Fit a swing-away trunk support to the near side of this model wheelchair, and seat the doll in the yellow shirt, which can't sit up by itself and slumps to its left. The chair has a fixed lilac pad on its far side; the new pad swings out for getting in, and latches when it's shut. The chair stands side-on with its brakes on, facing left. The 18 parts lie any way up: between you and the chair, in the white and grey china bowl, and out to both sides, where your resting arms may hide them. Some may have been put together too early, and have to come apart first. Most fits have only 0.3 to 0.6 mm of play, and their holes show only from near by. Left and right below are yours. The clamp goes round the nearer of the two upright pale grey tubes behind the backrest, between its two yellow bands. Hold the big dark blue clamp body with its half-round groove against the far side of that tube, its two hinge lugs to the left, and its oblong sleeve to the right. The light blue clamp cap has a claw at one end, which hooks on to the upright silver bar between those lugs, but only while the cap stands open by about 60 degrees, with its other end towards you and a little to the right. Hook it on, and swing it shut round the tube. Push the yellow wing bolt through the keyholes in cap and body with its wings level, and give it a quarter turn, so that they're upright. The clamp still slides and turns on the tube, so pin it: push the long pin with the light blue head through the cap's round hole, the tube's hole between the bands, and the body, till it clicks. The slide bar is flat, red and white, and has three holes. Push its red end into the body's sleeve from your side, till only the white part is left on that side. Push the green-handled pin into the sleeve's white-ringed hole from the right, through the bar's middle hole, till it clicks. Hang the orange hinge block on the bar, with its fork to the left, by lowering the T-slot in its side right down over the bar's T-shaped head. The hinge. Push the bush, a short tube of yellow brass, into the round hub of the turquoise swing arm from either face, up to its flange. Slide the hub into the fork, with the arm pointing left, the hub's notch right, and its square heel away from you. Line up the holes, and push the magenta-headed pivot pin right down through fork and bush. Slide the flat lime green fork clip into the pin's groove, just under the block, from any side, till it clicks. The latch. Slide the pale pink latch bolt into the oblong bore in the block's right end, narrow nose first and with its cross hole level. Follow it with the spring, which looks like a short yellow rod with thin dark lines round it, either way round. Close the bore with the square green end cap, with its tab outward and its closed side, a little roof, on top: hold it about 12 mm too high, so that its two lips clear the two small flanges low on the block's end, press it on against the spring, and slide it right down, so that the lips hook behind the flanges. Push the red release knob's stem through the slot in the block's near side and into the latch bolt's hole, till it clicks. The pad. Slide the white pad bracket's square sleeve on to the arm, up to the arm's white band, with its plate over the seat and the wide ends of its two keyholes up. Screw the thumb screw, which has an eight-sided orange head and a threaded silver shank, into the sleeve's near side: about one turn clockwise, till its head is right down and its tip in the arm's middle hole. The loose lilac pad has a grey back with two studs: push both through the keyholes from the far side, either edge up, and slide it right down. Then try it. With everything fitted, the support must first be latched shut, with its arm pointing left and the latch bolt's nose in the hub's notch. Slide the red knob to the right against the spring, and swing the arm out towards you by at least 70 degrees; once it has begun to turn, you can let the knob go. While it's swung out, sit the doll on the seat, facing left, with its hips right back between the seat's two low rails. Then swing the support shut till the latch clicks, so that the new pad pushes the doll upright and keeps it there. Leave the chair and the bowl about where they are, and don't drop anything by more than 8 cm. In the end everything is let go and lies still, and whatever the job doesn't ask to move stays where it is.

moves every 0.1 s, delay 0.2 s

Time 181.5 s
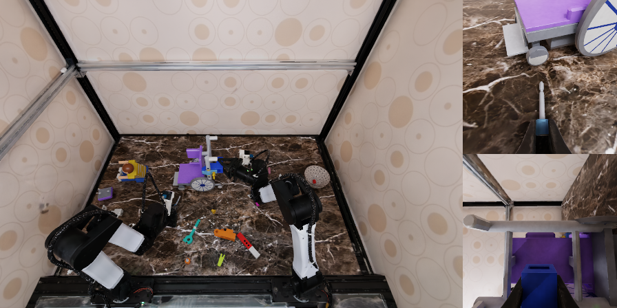C551 R488683394413500550500600500030 L441718360522555580597500474013

L523456505501495488500
L546447505501490476500
L559445503500485467500
L562450495498482462500
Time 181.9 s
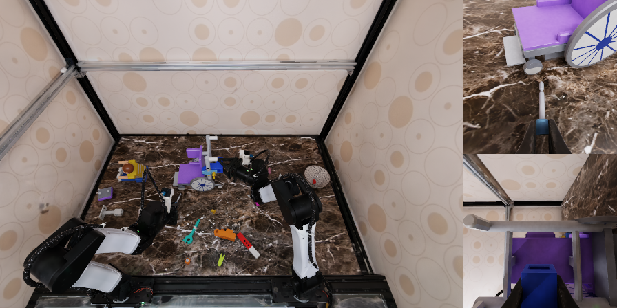C551 R488683394413500550500600500030 L448707360526551582596490475013

L556452492496479459500
L546453491496479459500
L541453492497480460500
L529460503498483467500
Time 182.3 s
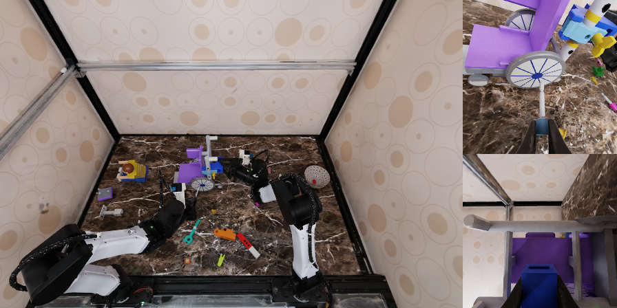C551 R488683394413500550500600500030 L468695357534545583591461484013

L521467513498486473500
L511478521499490482500
L504486523500493489500
L501488518501495494500
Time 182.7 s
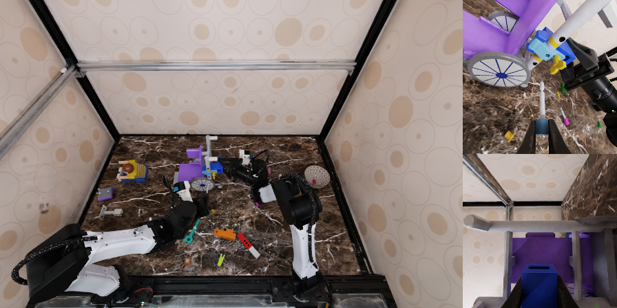C551 R488683394413500550500600500030 L478686357536537585576435496013

L504486511502498495500
L508483506503500495500
L507485505503500495500
L507485504503500495500
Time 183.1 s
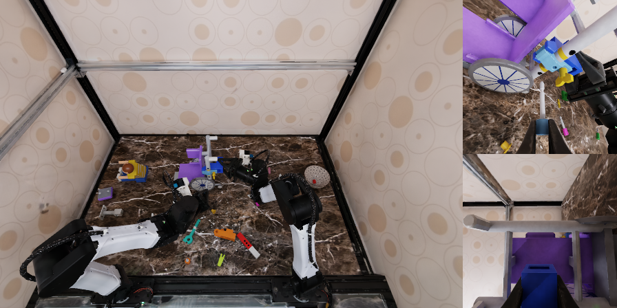C551 R488683394413500550500600500030 L477686361533538586574433502013

L506485505503500495500
L506487504503500496500
L504490503502500497500
L502495501
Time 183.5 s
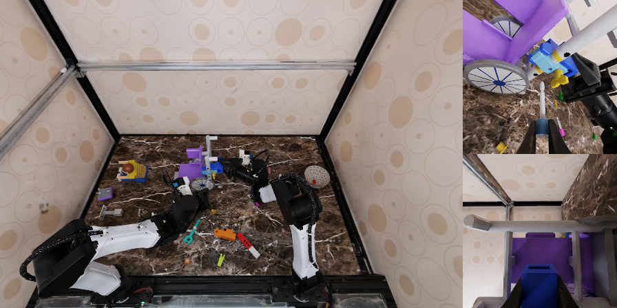C551 R488683394413500550500600500030 L478684361534537587572431501013

hold
hold
hold
L500500501501499501500
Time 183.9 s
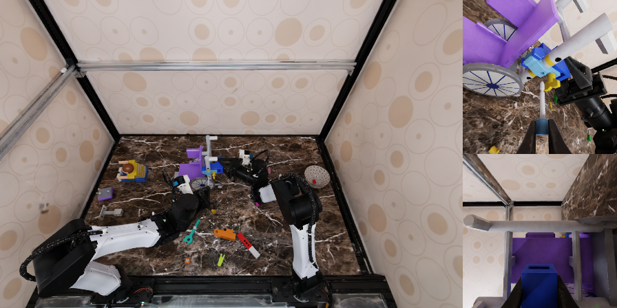C551 R488683394413500550500600500030 L479683362535535587571429500013

L501500501502499501500
L500500504
L498500506502498501500
L497499506
L497499507
L497499507
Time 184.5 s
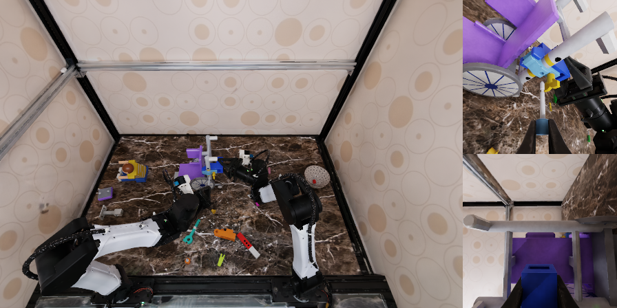C551 R488683394413500550500600500030 L480683362535534587570429500013

L497500507
L498500505
L498500504
L499500502
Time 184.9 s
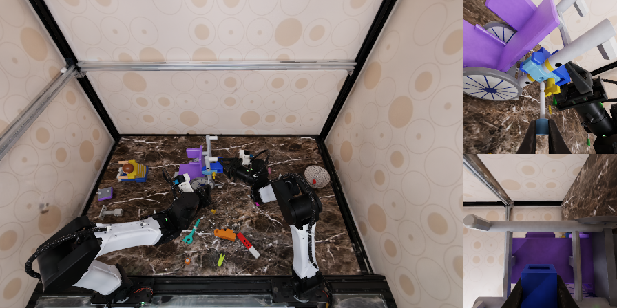C551 R488683394413500550500600500030 L479683364534533588570428500013

L499501501
L499501501
L499501501
L499501501
hold
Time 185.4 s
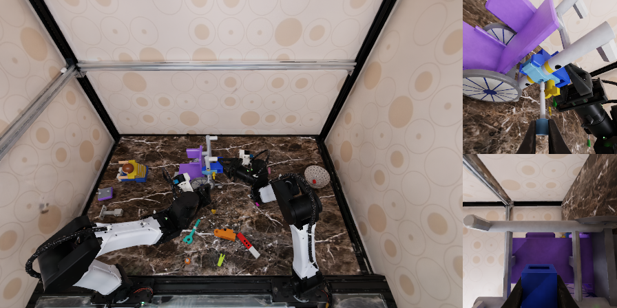C551 R488683394413500550500600500030 L479682365533533588570429500013

hold
hold
hold
L500501500
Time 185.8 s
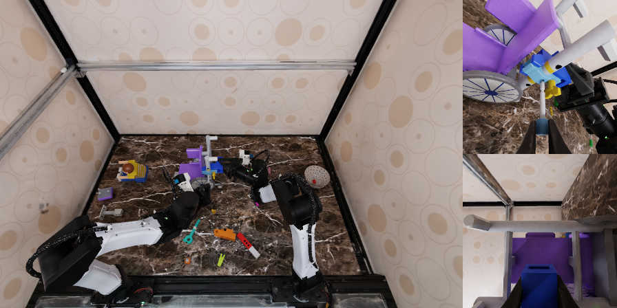C551 R488683394413500550500600500030 L479682365533533588571430499013

L501502499501499500500
L501501499
hold
hold
L500501498
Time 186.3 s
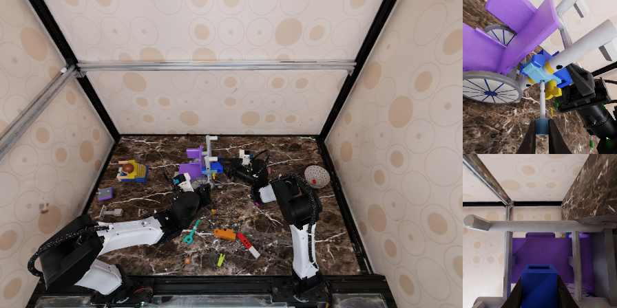C551 R488683394413500550500600500030 L479683365533533589571430500013

L500501498
L500501498
L500502498
L500502498
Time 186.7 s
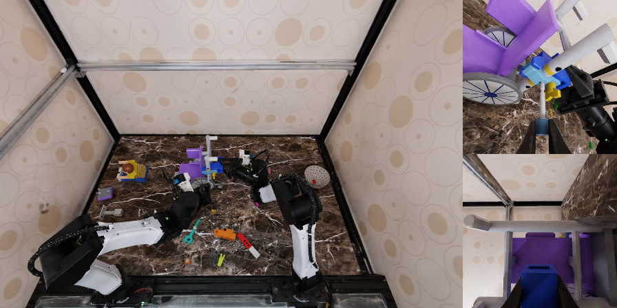C551 R488683394413500550500600500030 L479682365532532589571429500013

L500502498
L500502498
L500502499
L500502499
L499502499
L499502499
L499502499
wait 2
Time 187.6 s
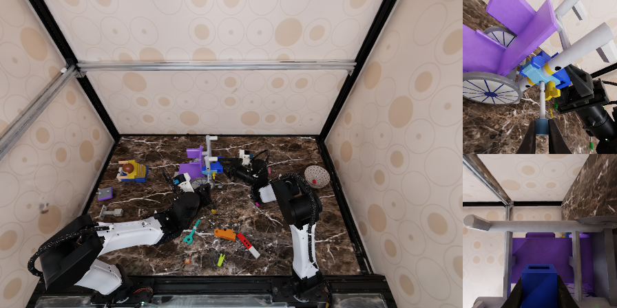C551 R488683394413500550500600500030 L479682365532532589571430500013

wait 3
L499500502
L498500503500498500500
L498500504
L499500504
L499500504
L500499504
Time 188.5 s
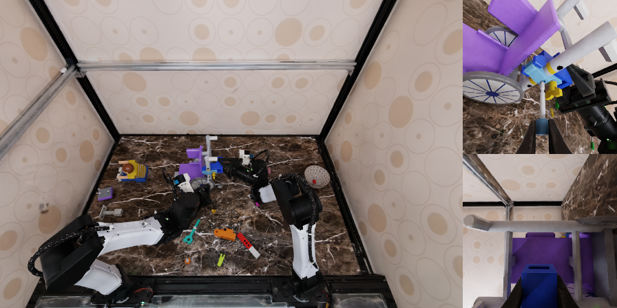C551 R488683394413500550500600500030 L479683365532532589572430500013

L500498505
L500498505
L500498504
L500498504
L500498504
L500498504
L500498504
L499499502
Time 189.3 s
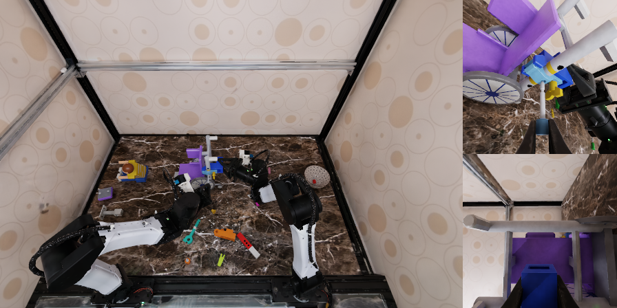C551 R488683394413500550500600500030 L479683365531532589571430500013

hold
hold
hold
L500500502
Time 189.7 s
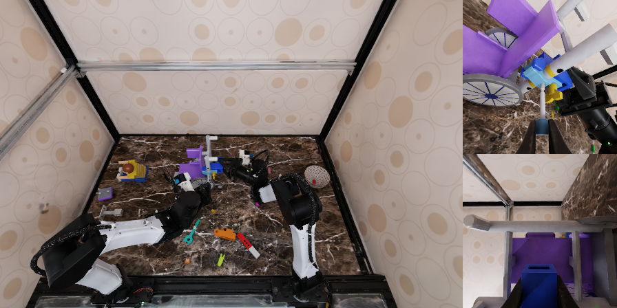C551 R488683394413500550500600500030 L479683366531532590571430500013

L499500504
L500500506
L500501507
L500501508
L500500508
L499500508
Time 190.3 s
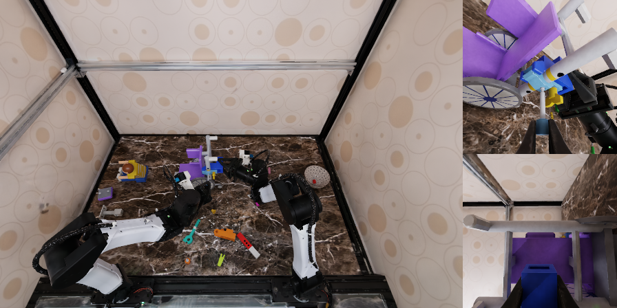C551 R488683394413500550500600500030 L479683368531532590571429501013

L499500507
L499501507
L499501508
L500500508
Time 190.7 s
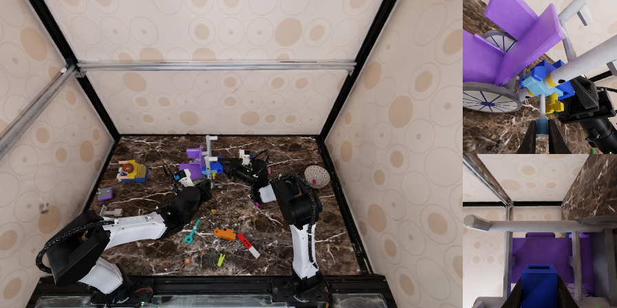C551 R488683394413500550500600500030 L479683370531532589570429501013

L500500508
L500500505
L499501503
hold
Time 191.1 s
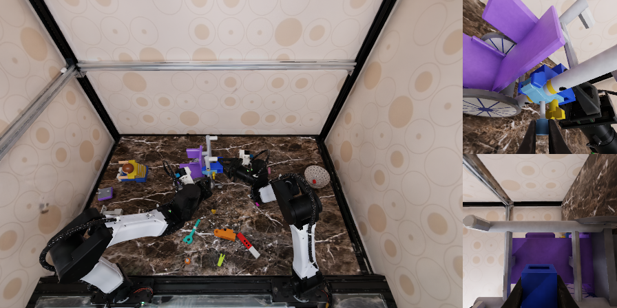C551 R488683394414500550500600500030 L479683373531532590570429502013

hold
hold
L500500503
L500501505500500502500
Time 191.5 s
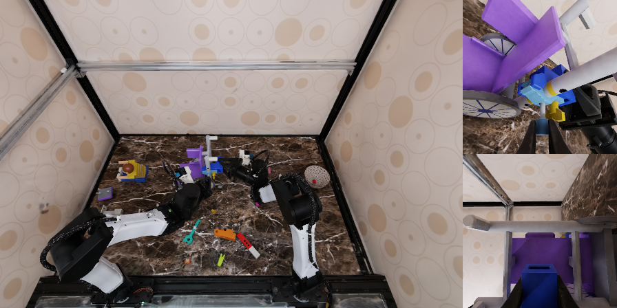C551 R488683394414500550500600500030 L479683373531532589570429501013

L500500508
L500500509
L500500509
L500500510
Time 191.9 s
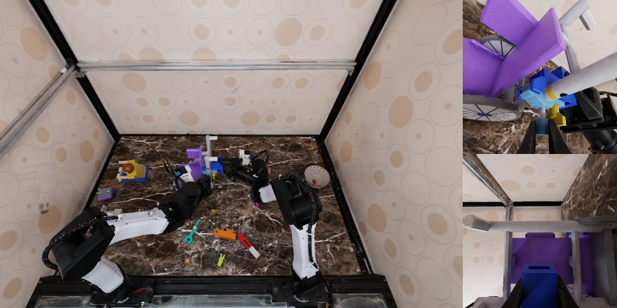C551 R488683394414500550500600500030 L479683374530532590571430501013

L498498509500499500500
L500500500
L500500500500500500500
hold
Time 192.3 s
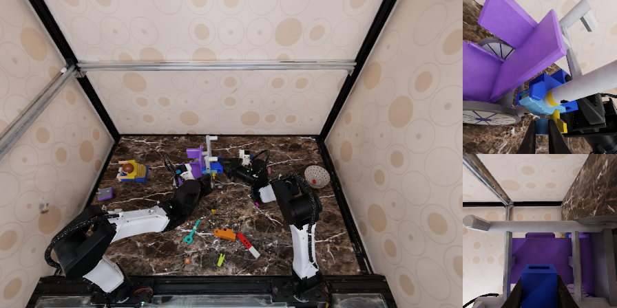C551 R488683394414500550500600500030 L479683376530533589572430501013

hold
L497497503501499500500
L495493506503497499500
L496496504502498500500
L497499503501499500500
L500498503
L502496502502501499500
L503492503503501498500
L504487503504501497500
L503484504505500496500
L502482505505499495500
L499483506505498496500
L497484507505497497500
L496489506504497498500
L494493506503497499500
L498492506503498498500
L501492505503500498500
L499489508504498497500
L496486511504497497500
L494484512505496497500
L493482514506495496500
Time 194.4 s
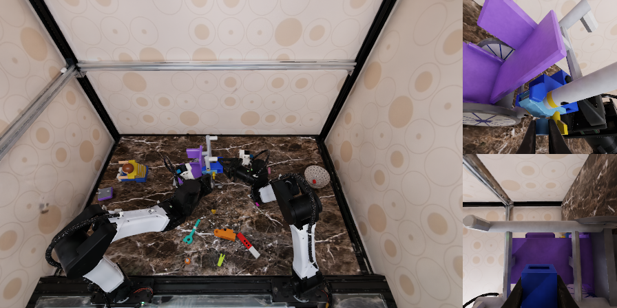C551 R488683394414500550500600500030 L479683376530533590572430501013

L493483513506495496500
L493483512506495496500
L495484509505496497500
L497487507504497497500
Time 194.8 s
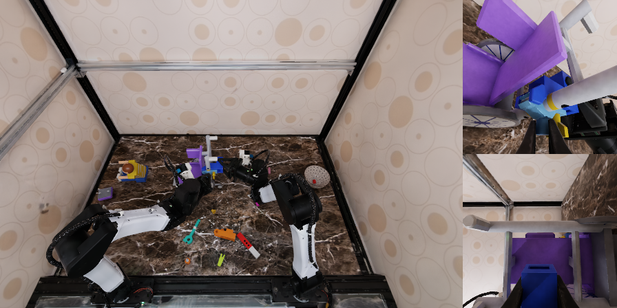C551 R488683394414500550500600500030 L479683377531532590572430501013

L498488506504498498500
L500490504503499498500
L501492502502500498500
L502492502
L501492502
L501492502
L501492502
L501492502
L501492502
L501492502
L501492502
L501493502
L501493502
L501493502
L501493502
L501493502
L501493502
L501493502
L501493502
L501493501
L501494501
L501494501
L501494501
L501494501
L501497501501500499500
L500500500500500500500
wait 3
L500500500500500500514
L500500500500500500508
L499502500
L500508496
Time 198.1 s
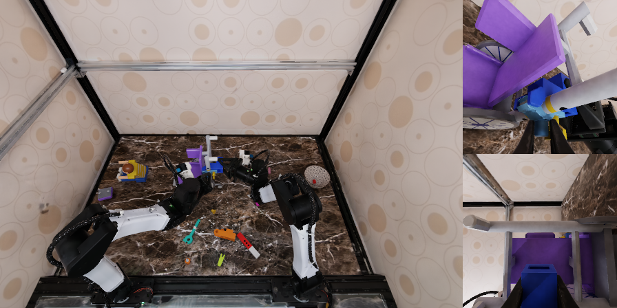C551 R488683394414500550500600500030 L479681378531531590571429500020

L501507496
L501507496
L500507496
L500507496
L500507497
L500507497
L499507497
L499506497
L499506498
L499506498
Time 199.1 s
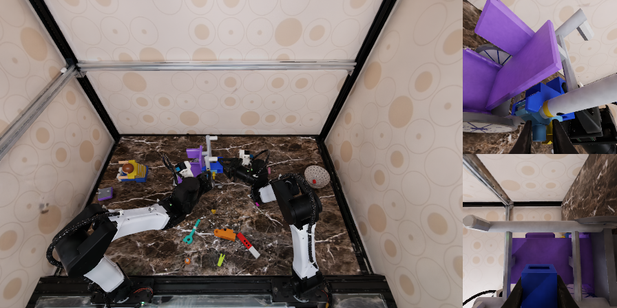C551 R488683394414500550500600500030 L478681378530530590570429500022

L499506498
L499506498
L499506498
L499506498
L499505498
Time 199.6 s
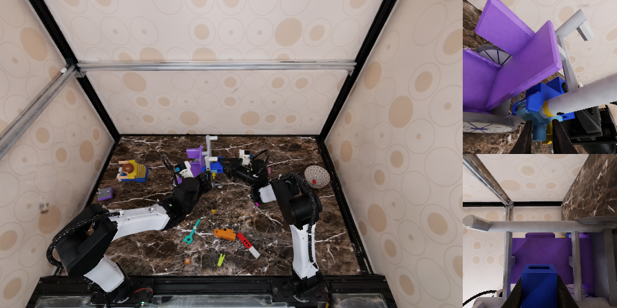C551 R488683394414500550500600500030 L478681378530530590570429500021

L500505498
L500504499
L500504499
L500504499
L500503499
hold
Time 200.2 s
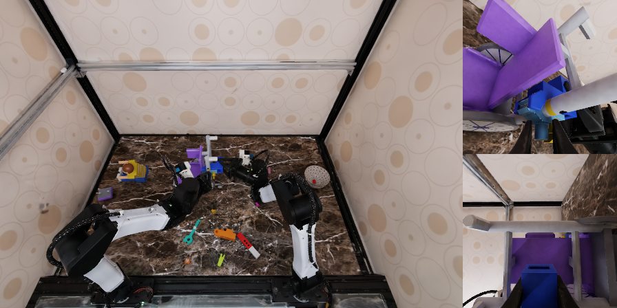C551 R488683394414500550500600500030 L478682378530531590571429501021

R500500500500500499514
R500500500500500499510
R500500500500500499506
hold
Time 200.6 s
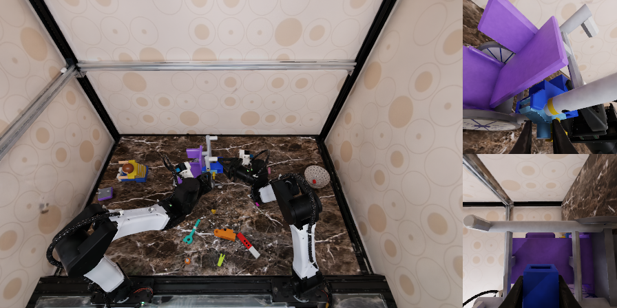C551 R488682394414499550499600500041 L478682378530532590571430501021

hold
hold
hold
hold
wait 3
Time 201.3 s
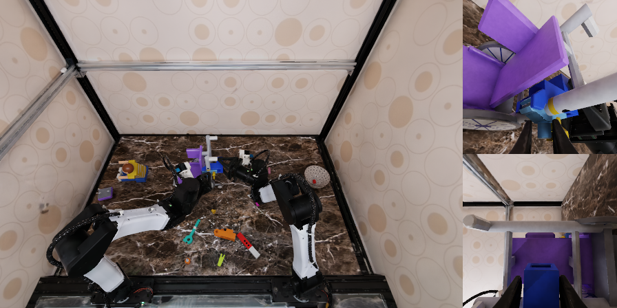C551 R488683394414500550500600500040 L478682378530532590571430501021

R500498500
R500497500
R500498500
hold
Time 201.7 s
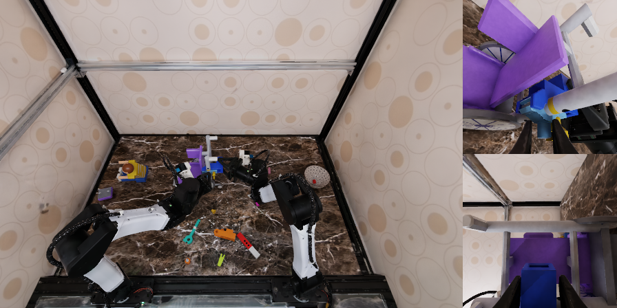C551 R488683394414501550501600499040 L478682378530532590571430501021

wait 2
R512500493 L496495488
R524500487 L491490475
R535515484495500492500 L469482471499499507500
R541527488492501485500 L448475476498498513500
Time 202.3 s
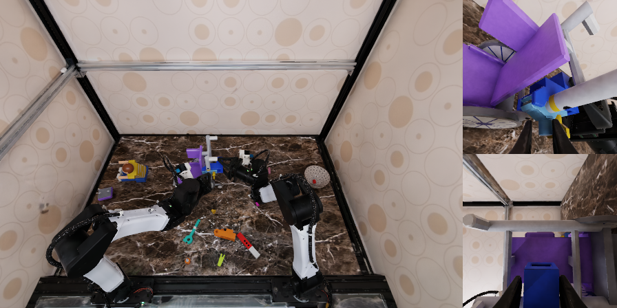C551 R490683393413501550501600499040 L478683374531533589572431500021

R539541485487499478495 L426479483496497521500
R536554478482496474495 L412492485492497529500
R535562465477493473495 L408507482487500535500
R535565455474491473500 L410515478483502537500
